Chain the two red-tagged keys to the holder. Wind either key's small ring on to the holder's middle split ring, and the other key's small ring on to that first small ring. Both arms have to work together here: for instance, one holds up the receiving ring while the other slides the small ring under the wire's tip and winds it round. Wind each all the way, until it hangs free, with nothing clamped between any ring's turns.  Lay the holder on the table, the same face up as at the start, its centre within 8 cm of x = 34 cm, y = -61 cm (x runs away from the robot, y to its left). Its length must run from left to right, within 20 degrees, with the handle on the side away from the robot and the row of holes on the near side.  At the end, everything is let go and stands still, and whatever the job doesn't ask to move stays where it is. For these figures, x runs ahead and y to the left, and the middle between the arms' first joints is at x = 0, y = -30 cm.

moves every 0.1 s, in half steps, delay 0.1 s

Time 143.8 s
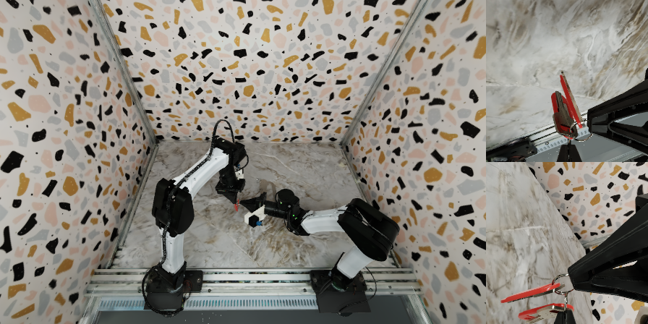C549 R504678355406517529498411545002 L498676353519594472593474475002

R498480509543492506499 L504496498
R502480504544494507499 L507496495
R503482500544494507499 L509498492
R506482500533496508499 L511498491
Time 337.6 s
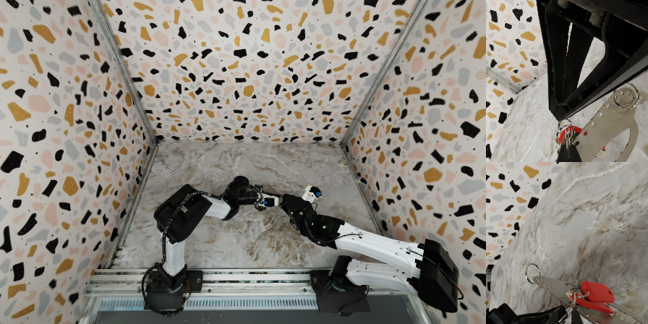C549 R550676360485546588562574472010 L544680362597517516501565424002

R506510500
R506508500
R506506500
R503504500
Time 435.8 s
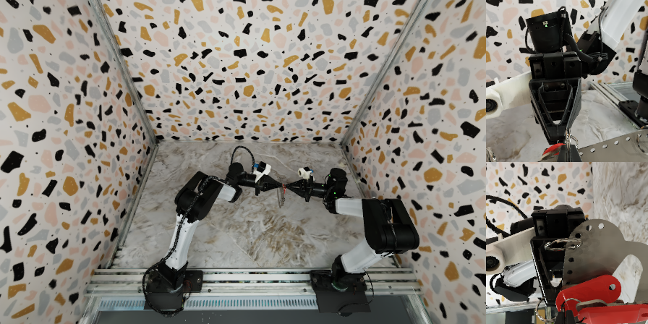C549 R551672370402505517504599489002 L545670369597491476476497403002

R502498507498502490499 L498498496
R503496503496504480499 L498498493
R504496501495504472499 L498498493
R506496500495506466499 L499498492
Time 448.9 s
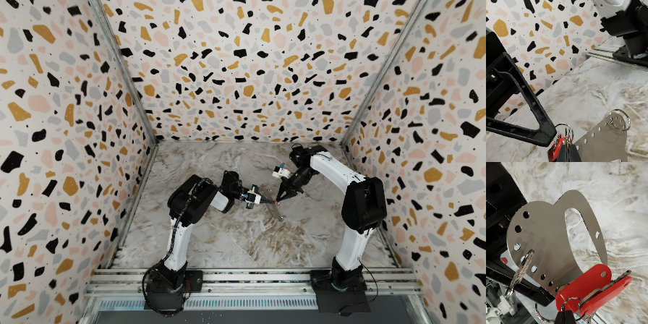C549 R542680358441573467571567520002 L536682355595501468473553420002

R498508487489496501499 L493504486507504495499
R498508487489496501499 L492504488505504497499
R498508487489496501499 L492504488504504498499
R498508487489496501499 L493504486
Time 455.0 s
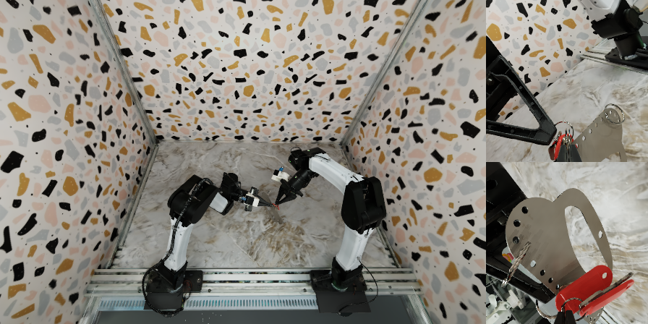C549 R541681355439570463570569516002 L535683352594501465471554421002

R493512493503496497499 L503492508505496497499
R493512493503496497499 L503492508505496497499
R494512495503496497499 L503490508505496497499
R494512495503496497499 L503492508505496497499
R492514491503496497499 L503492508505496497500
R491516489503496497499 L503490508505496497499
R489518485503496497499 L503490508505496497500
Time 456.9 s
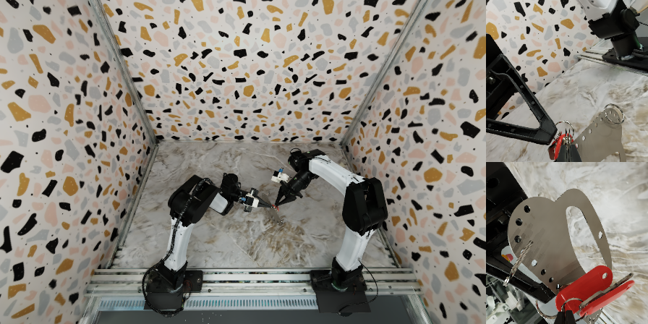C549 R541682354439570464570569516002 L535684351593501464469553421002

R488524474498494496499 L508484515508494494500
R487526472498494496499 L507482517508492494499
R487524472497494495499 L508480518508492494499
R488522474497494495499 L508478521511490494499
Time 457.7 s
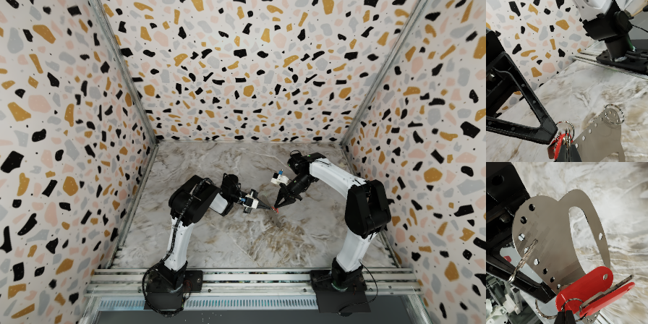C549 R540684352439571465570569517002 L534685350592501462467550420002

R492516479496494496499 L510474525514488491500
R492516479496494496499 L510474525514488491500
R492518479496494496499 L510474525514488491500
R493512486500498497499 L510474525514488491499
R497506495504502498499 L510474525514488491499
R499502499511508499499 L510474525512488492500
R500500503516514500499 L510476525512488492499
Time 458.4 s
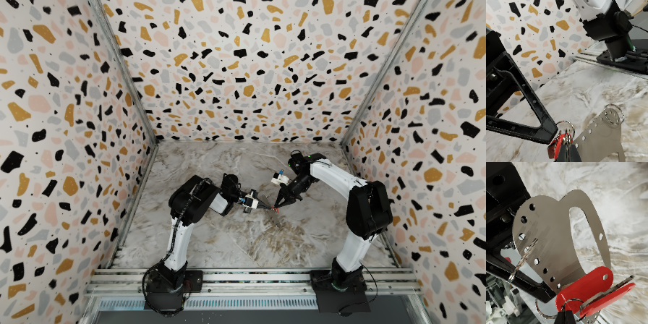C549 R540683352438571467570569517002 L534685350592501462467552421002

R502500504521518503499 L510478525511488494500
R500500506526522504499 L510478525508488494500
R502500507529526504499 L510480525507488495500
R499502510529528504499 L509480526507488495500
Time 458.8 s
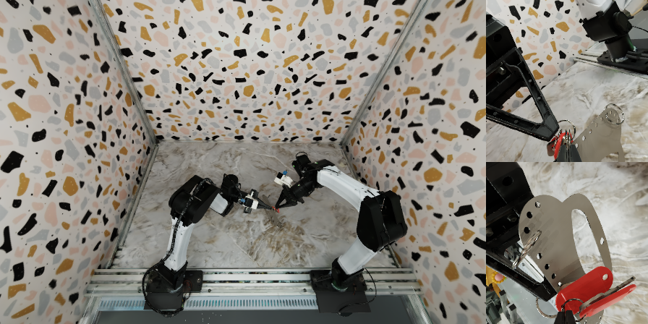C549 R541682351434572480570569518002 L534684350592501462467554422002

R498504511527528503499 L507482528505488497500
R495504512526528504499 L506482529505488497500
R495504512519520503499 L506484529504488496500
R495504514510512501499 L506484529503488497500
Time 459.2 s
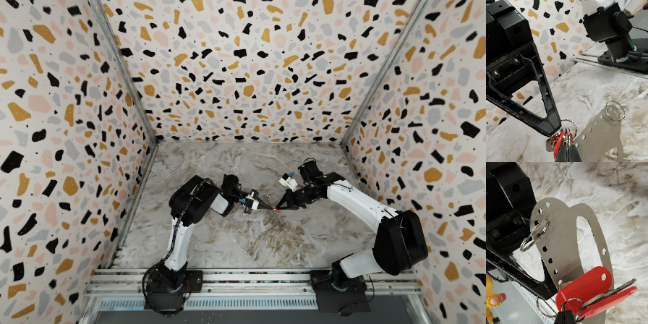C549 R542682350430572499570569519002 L535684349592501462468555423002

R494506513506506500499 L505484531503488497500
R494506513 L505484528503488497500
R494506510 L504484525503490497500
R493508507 L504486522503492497500
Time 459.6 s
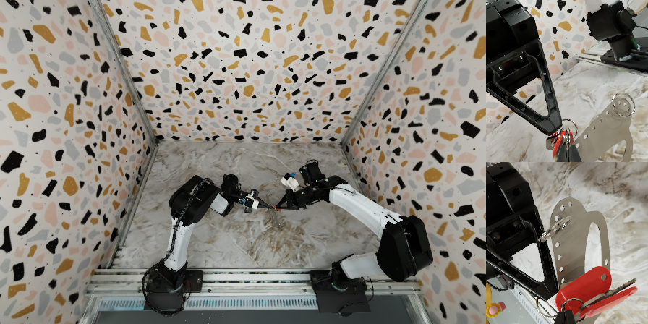C549 R542682351430572503571568518002 L535684350593501463469555422002

R493508505 L504486520503492497500
R493508505 L504486520503492497500
R495508503 L505486518504494498500
R493508502 L505486518505494497500
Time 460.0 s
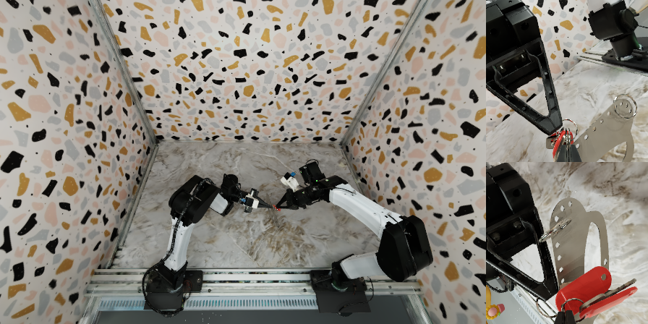C549 R542682352430572504571568518002 L535684351593501464469554422002

R493508502 L505486518505494497500
R493506502 L504486517505494497500
R493506502 L504484517505494497500
R489506498 L504486517505494497500
R483506495 L504484517507494495500
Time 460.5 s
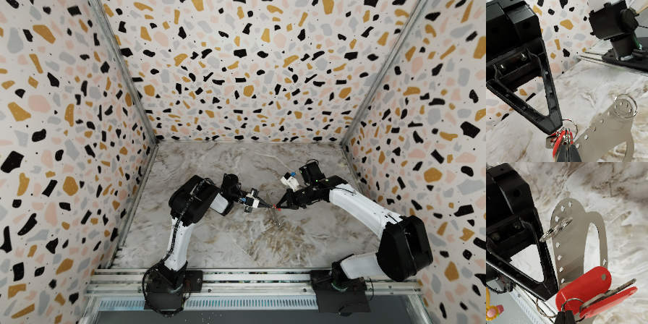C549 R542682352431572504571568518002 L535684351593501464469553421002

R478506491 L502484515507494495500
R475506489 L504484514507494495500
R477506487 L504484514507494495500
R478506486498496506499 L505484512507494495500
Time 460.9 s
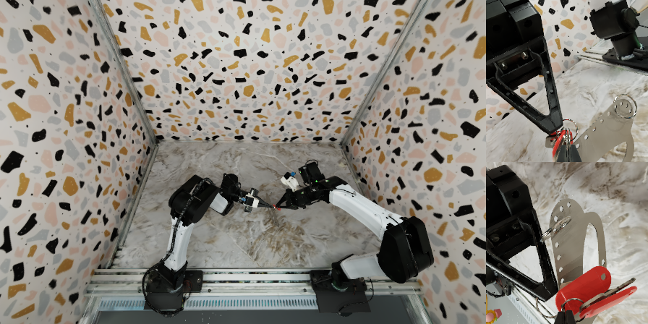C549 R541682352432573507573566518002 L535684352593501464469553421002

R478508486498494506499 L505484512507494495500
R478508486496494507499 L506484511507494495500
R478506486496494504499 L506484511507494495500
R478506486496494504499 L506484511507494495500
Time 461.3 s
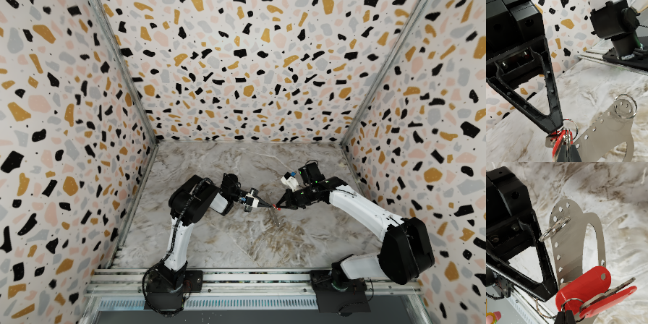C549 R541682352432573507573566517002 L535684352593501464470553421002

R478506486498494506499 L506484511507494495500
R478506486496492507499 L506484511507494495500
R478506486496492507499 L506484511507494495500
R472500483496492507499 L506484511507494495500
R466494481496492507499 L506484511507494495500
R461488481496492507499 L506484511507494495500
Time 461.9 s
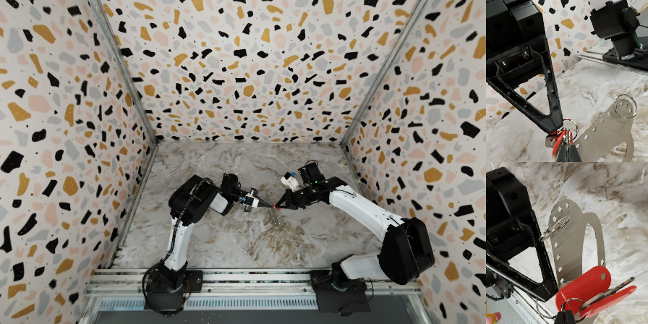C549 R541682352433574508574565517002 L535684352593501464469553421002

R455482479496492507499 L506484511507494495500
R456482480496490510499 L506484511508494494500
R458484479495490512499 L509484511508494494500
R459484480495488514499 L509482511508494494500
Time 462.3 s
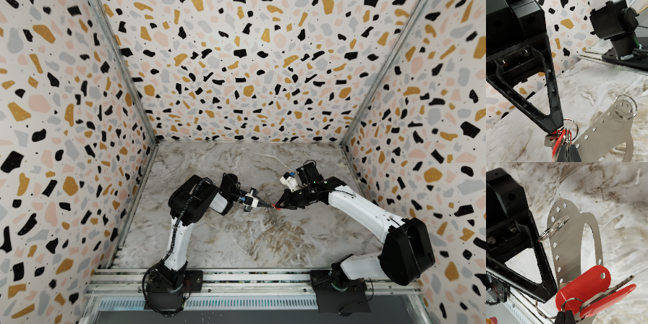C549 R541682352436576510577562515002 L534684352593501464469553421002

R460484478495488514499 L509484511508494494500
R460484478495486514499 L509484511510494495500
R460484478497486516499 L509484511510494495500
R460484478497486516499 L509484511510494495500
R460484478495486517499 L509484511510494495500
R459486477495486517499 L511482512508494494500
R457488473495486517499 L512480516508494494500
R457490470495486517499 L512478519510494495500
R457492467497486516499 L513476522510494495500
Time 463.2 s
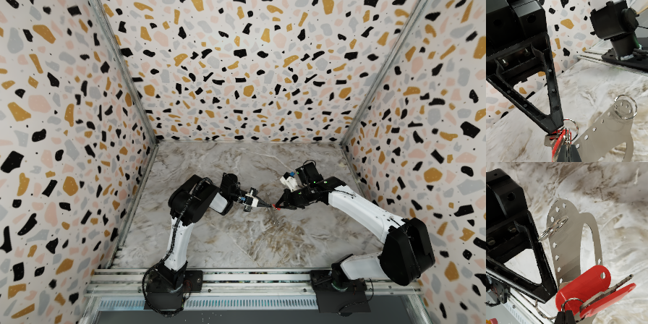C549 R541682352436577510577562515002 L534684352593501464469552421002

R455494466495486517499 L516474525510494495500
R455494466495486517499 L516470527511492494500
R455494466494484519499 L515470529511492494500
R455494466493484517499 L515470529512490492500
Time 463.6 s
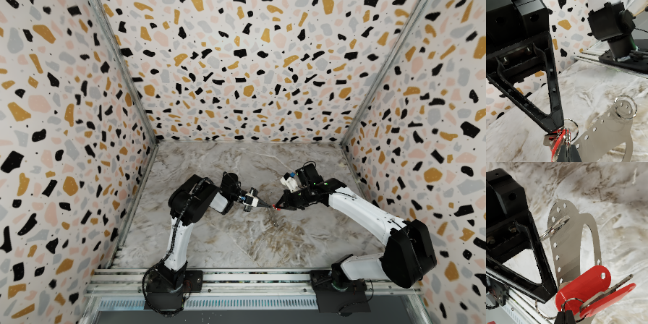C549 R541682352437577512578561515002 L534685352593501462467551420002

R455494466493482517499 L515470529512490492500
R455494466493482517499 L516470527514490491500
R457494464493482517499 L516470527514490491500
R457494464493482517499 L516470527514490491500
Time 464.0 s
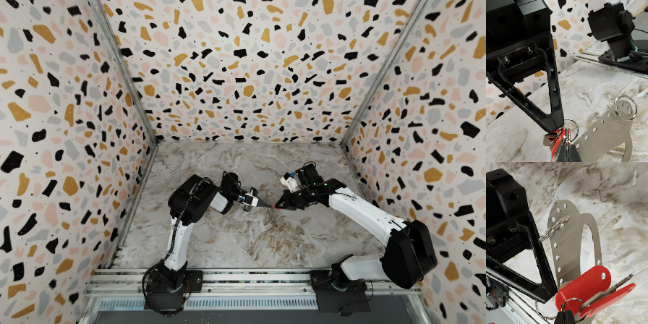C549 R541682352437577512578561515002 L534684352593501462467550420002

R457494464493482517499 L516470527515490492500
R457494464491482516499 L516470527515490492500
R464496474491482516499 L514476523515490492500
R471494482490482518499 L511480518514490491500
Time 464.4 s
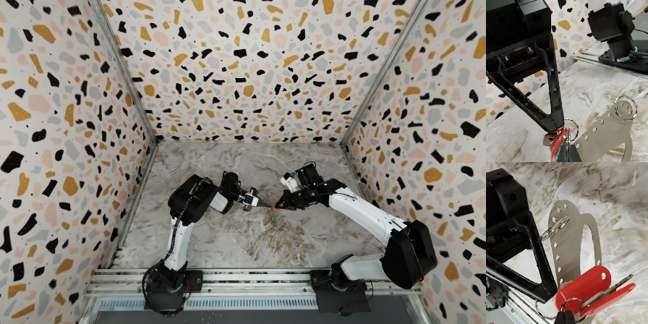C549 R541682352437577513578561515002 L534684352592501462467550420002

R475494489491482519499 L508484515514490491500
R480494493490482518499 L508488512514490491500
R483496495492484515499 L505492510512490492500
R483498493494486513499 L505494507511490494500
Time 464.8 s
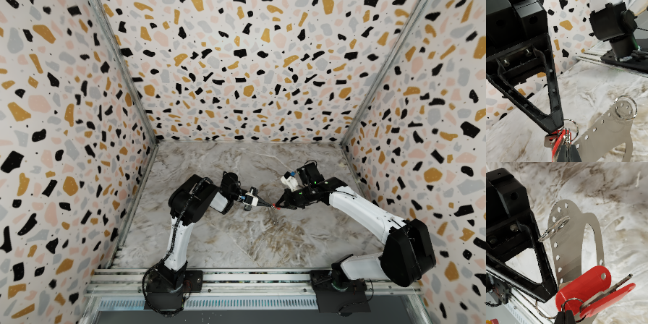C549 R541681353435575510575564516002 L534684353593501463469553421002

R486500495495488512499 L503498503510492495500
R487502499494488510499 L500502500507494495500
R492502503494490510499 L500506497505494497500
R495502506495490509499 L498508496505494497500
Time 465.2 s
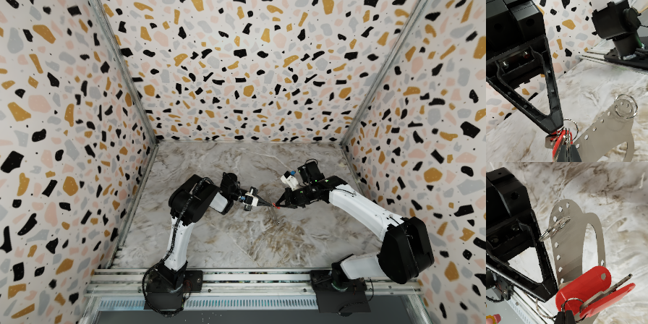C549 R541681353433574508574565517002 L534683353594500465470554421002

R495502503496492507499 L500506494504496498500
R493502502498494506499 L498506493
R493502499497494503499 L499506492
R493502499 L499506492
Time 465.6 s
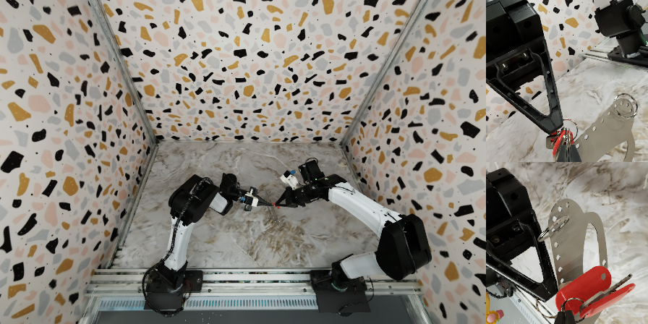C549 R541681354431573506572567517002 L534684353594500467472555421002

R494502500 L499506492
R493500502 L498506493
R493500502 L498506493
R493502502 L498506493
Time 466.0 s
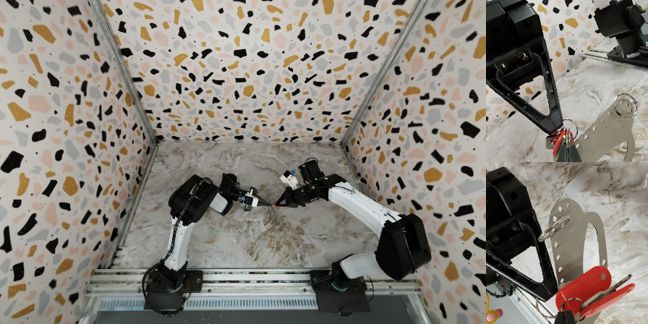C549 R541681354432573506572567518002 L535684353594500467472555421002

R493500502 L498506493
R493502502 L498506493
R492500503 L501508490
R491500508 L501508487
R489498509 L502508486
R488498511 L502508483
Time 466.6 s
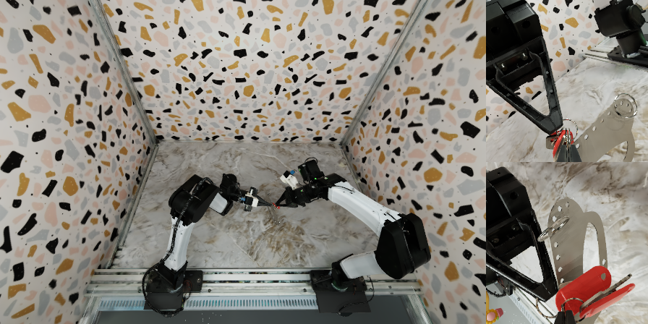C549 R541681354432573505573566517002 L535684353594500467472555421002

R488496511 L502508483
R488496511503498505499 L503506484
R488494513503498505499 L502506486
R488494513503498505499 L502506486
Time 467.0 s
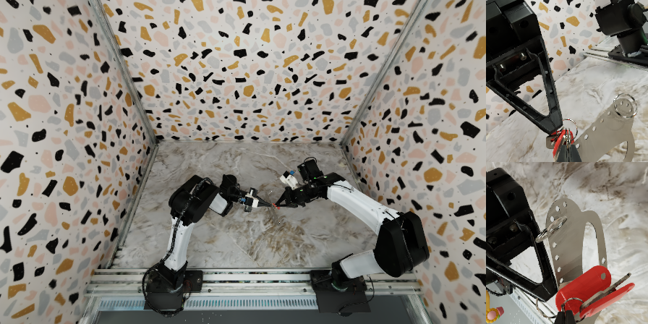C549 R541682354432574504573566516002 L535684353595500468473555421002

R488494511503498505499 L501504487
R489494509505498507499 L499504489
R491494508505498507499 L499502492
R492494506505498507499 L498502493
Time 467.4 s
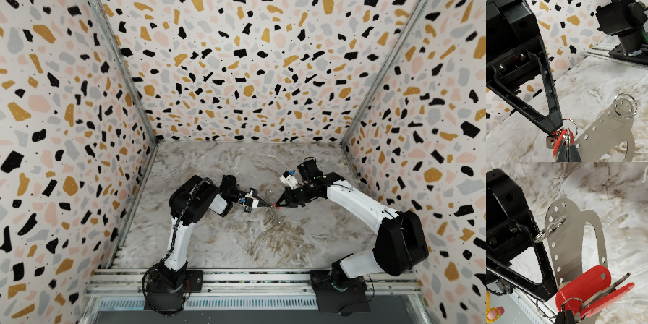C549 R541682354433574503573566516002 L535684353595500469474555421002

R492494503505498507499 L500500494
R493496502505498507499 L498500496
R493496502505498507499 L498500496
R493496502505498507499 L498500496
R493496502505498507499 L498500496
R493496502505498507499 L498500496
R493496502506498505499 L498500496
R494496500504498504499 L498500496
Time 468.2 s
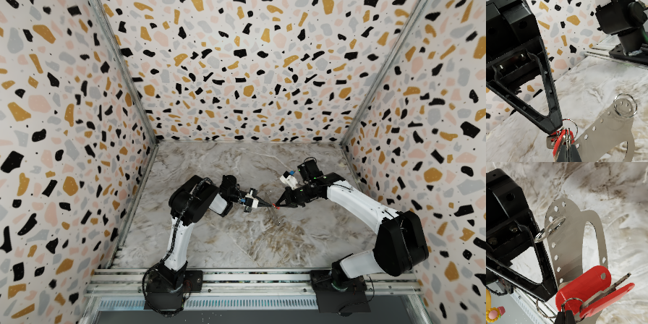C549 R541682354432573503572567516002 L535684353595500469474556421002

R494496500 L498500496
R494496500
R496496502
R496496502
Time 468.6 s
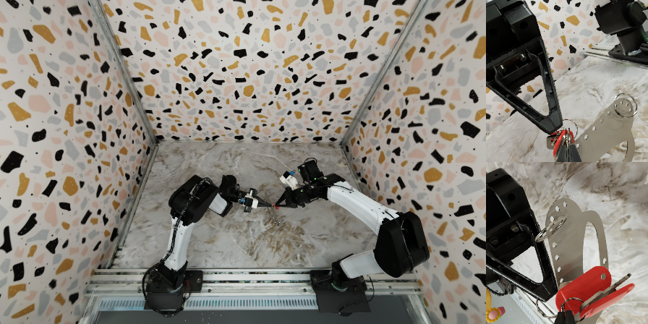C549 R541682353431572504572567517002 L534684353595500468474556421002

R496496502
R496496502
R496496502
R497496503
R497496503
R497496503
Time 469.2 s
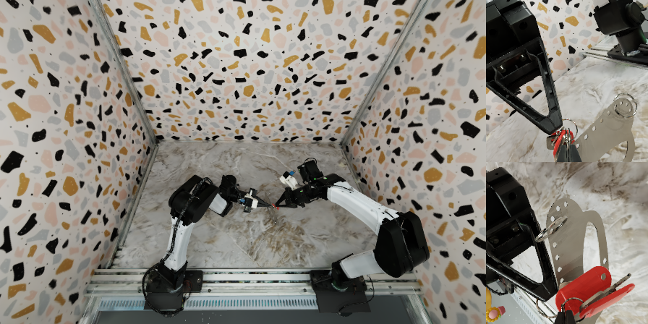C549 R541682353431572503572568517002 L534684352595500468473556422002

R497496503
R499496501
R497496503
R499496501
R500496503
R499496501
R499498501
R499498501
hold
R499496504
R499496504 L500502497
R499494504 L501504499
R498494506 L501506496
R498494506 L501506496
R498494506 L501504496
R498494506 L501504496
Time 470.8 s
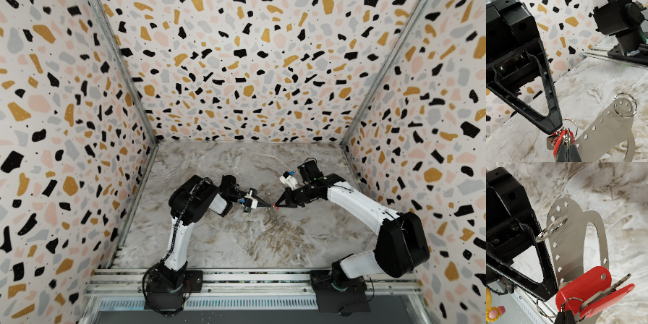C549 R541682353431572503572568517002 L534684352595500467473557422002

R498494506 L501506496
R498494506 L501504499
R498494506 L500506497
R498496506 L501506499
R498496506 L501508499
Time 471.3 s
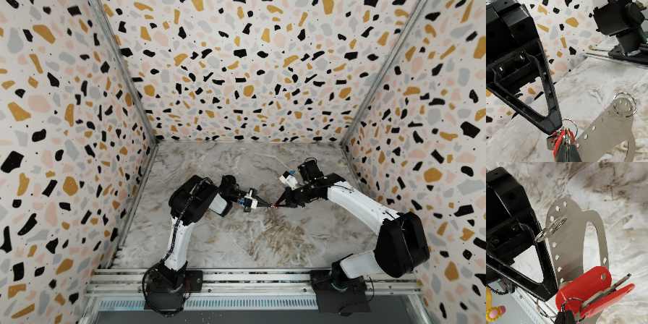C549 R541681353431572503572568517002 L534684352595500467474558423002

R498498506 L500508500
R499498504 L500508500
R499498504 L500508500
R499498504 L500508500
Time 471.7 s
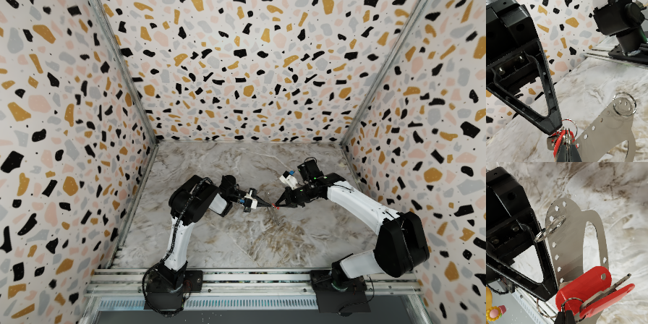C549 R541681353431572503572568517002 L534684352595500467474558423002

R499498504 L500508500
R499498504 L500508500
R499496504 L500506500
R499496504 L500506500
R499496504 L499506501
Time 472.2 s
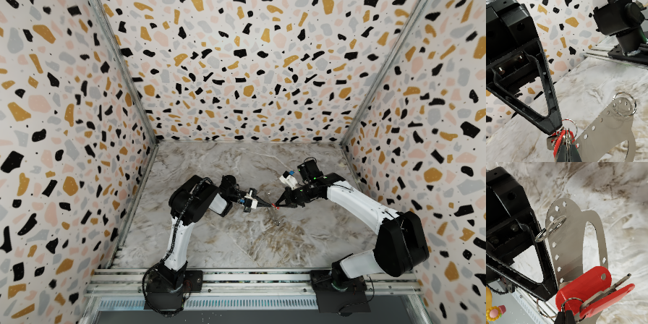C549 R541682353431573503572567517002 L534684352595500468474558423002

R499496504 L500506500
R499496504 L500504500
R499496504 L500504500
R499496504 L500504500
R499496504 L500504500
R499496504 L500504500
R499500499500504494499 L499504499
R500504494496508489499 L499504499
R499506492495514485499
R501506487492518482499
R502502489487520478499 L499496499
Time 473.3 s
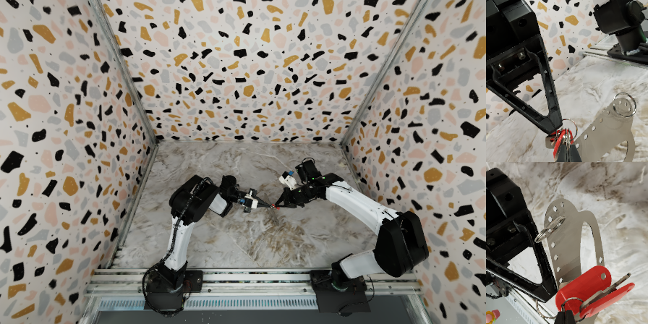C549 R541683353437577505577562515002 L534686352595501468473555421002

R501498490484522473499 L500492500
R501496490480524469499 L500490500505500497499
R501498490477524469499 L500490500
R502498491476526470499 L500492500
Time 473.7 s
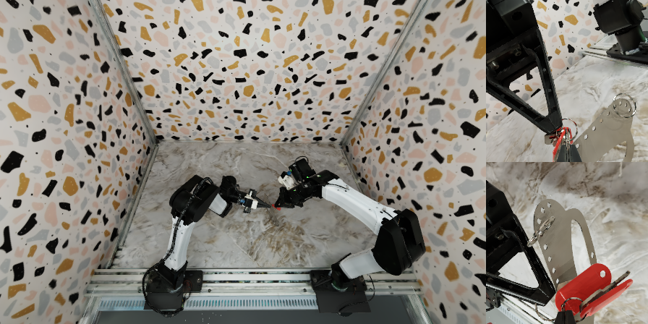C549 R540683353448585506585552507002 L534686352595500468473555421002

R502500491476526470499 L500492500
R502500491474526472499 L500492500
R502500491472524475499 L500492500
R504500490472522478499 L500492500
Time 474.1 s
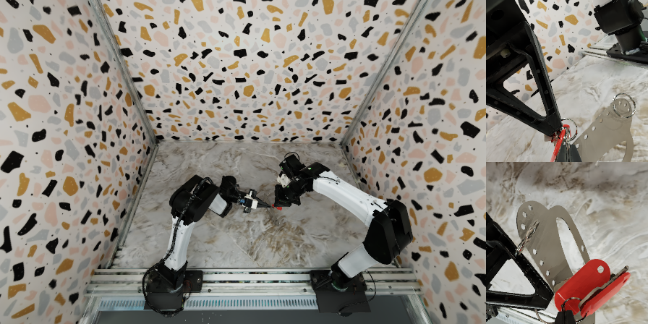C549 R540683353462592501592538495002 L534686352595500468473555421002

R504500490470522476499 L500492500
R505500488470522476499 L501492499
R505500488470522476499 L501492499
R506500487478518483499 L503492497
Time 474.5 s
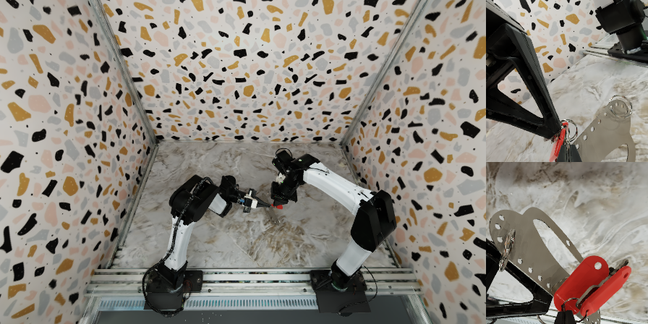C549 R539682354472596491595527484002 L534686353595500469474555421002

R508498485487514488499 L501492496
R509498484491510492499 L502492494
R509498484493508493499 L502492494
R509498484493506493499 L502492494
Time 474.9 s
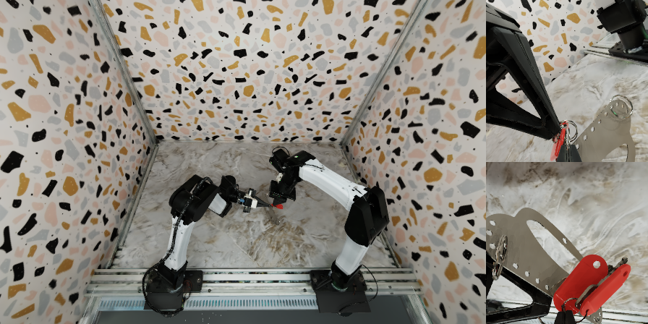C549 R539682354475596488595522479002 L534686353595500469474555421002

R509498484493506493499 L502492494
R509498484494504495499 L502492494
R508500485493502496499 L502492494
R506500487494502498499 L502492494
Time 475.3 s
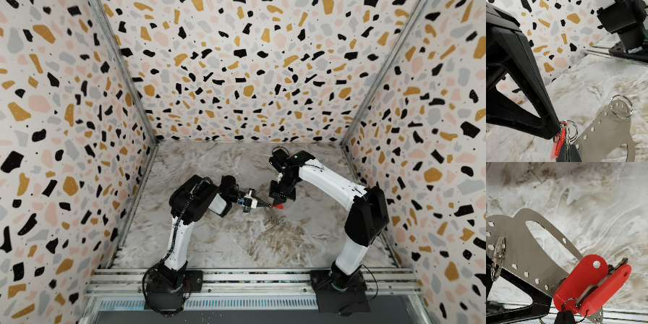C549 R539682354476596489595521477002 L534686353595500469474556421002

R506500487 L502492494
R505500488 L501492496
R504500490 L500492497
R505500491 L500492497
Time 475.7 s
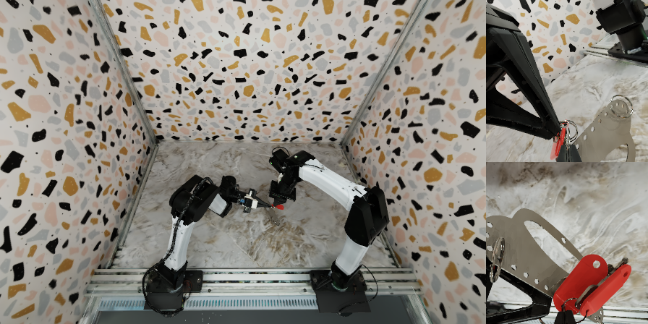C549 R539682354476596488595520475002 L534686353595500469474556421002

R504500493 L500492497
R505506491 L500492497
R505512491 L499492499
R504516493 L499492499
R504520490 L499492499
R504524490 L500490497505502497499
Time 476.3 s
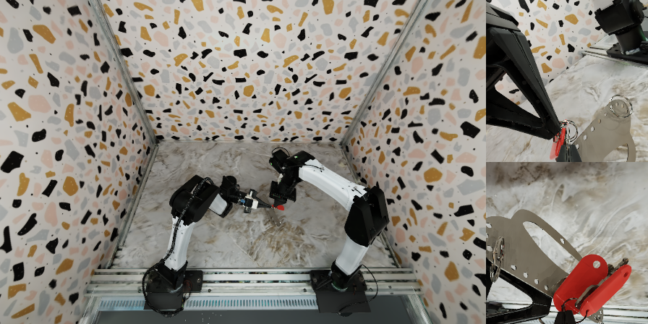C549 R539683353477596487595520475002 L534686352595501468473554420002

R504524490 L499488499507502495499
R502520491 L500486500508502494499
R504518493 L499484501508502494499
R504520493 L500484503508500494499
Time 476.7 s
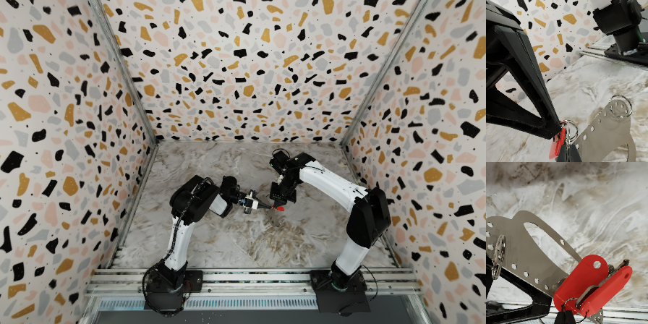C549 R539683353476596488595521475002 L534687352595501467472553420002

R502520494 L500486503508500494499
R502520494 L500486503507500495499
R504520496 L500486503507500495499
R504518496 L500484503508500497499
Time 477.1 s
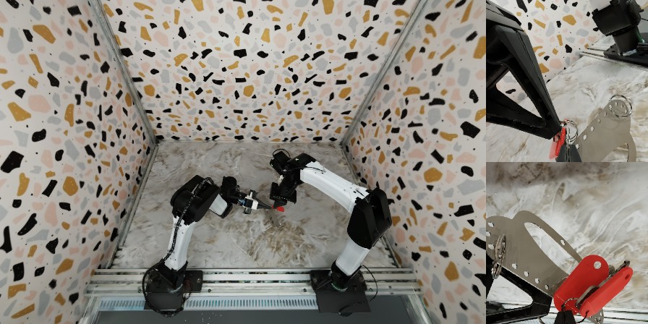C549 R539684352475596488594522475002 L534687351594501467472553420002

R504516496 L502484504508500497499
R504516498 L502484504508498497499
R504514498497498495499 L502484504507498495499
R504514498497498495499 L502484504507498495499
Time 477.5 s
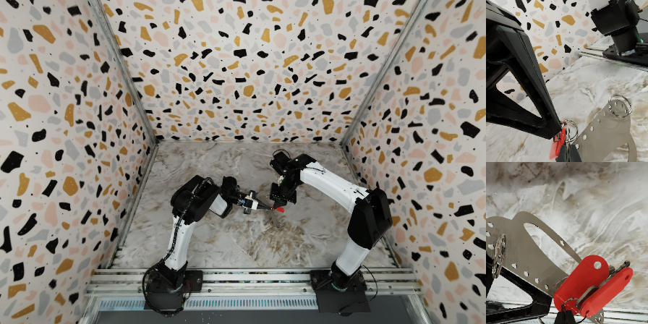C549 R539684352474596488594522475002 L534687351594501467471553420002

R502514494 L503484508507498495499
R502516491 L504482511507498495499
R501516487 L504482514507498495499
R500518484497498495499 L505480518507498495499
R502520483497498495499 L506480521507498495500
R500520484497498495499 L509478526507496495499
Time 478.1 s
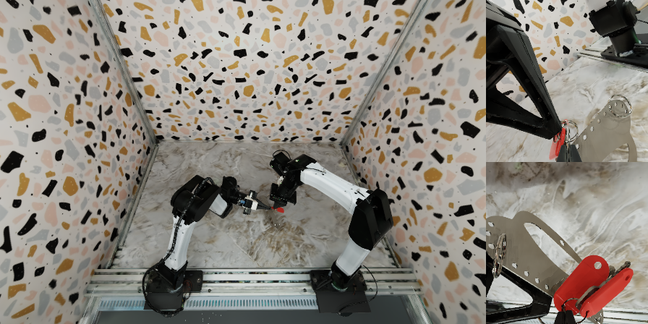C549 R539684352474596489594522475002 L534687351594501465470553421002

R500522484494498495499 L507480528507496495499
R502524486493498493499 L507482528505494497499
R501526487493496493499 L507484528505492497499
R502526486493496493499 L507484528505492497499
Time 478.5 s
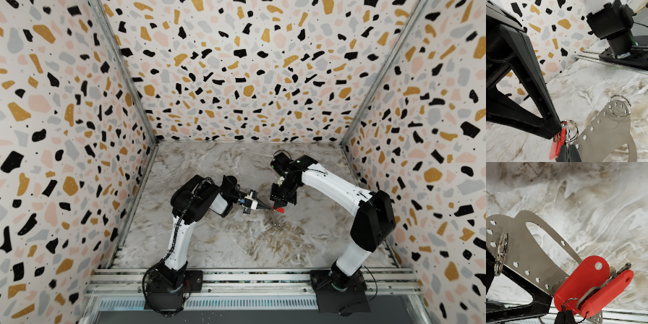C549 R539683351474596490594523475002 L534686351593501463469553422002

R500526484493496493499 L507484528505492497499
R502526486493496493499 L507482528505492497499
R502524486493496493499 L507482528507490495499
R502524486493498493499 L507482528507490495499
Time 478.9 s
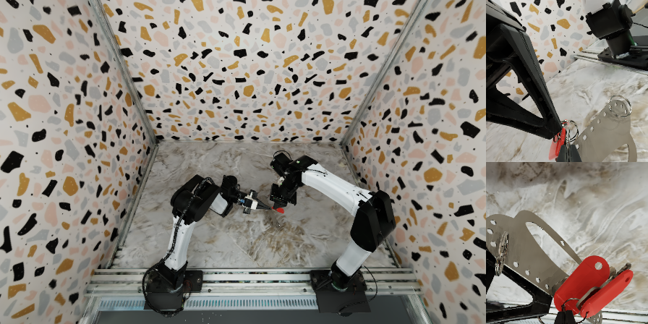C549 R539684351474596490594523475002 L534687351593501463468553421002

R502524486493498493499 L507480528507490495499
R502524486498498493499 L507482528507490495499
R502524486504500490499 L507482528507490495499
R500522484508500488499 L507482528507490495499
R502522486511502488499 L507482528507490495499
